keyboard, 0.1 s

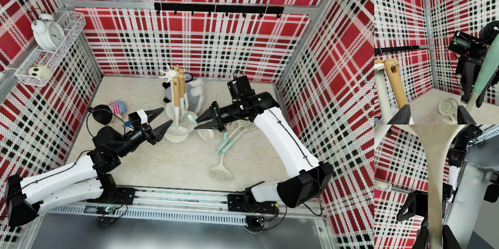R 40 558 375, -91 39 -12, 25 31 -92, 14. L -71 524 385, 81 -28 51, 56 13 -82, 54. Camera 885, 1 83 56, 100 -1 0

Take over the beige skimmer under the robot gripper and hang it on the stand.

R> x14 L> d3 f2 s7 i1 e1 l1
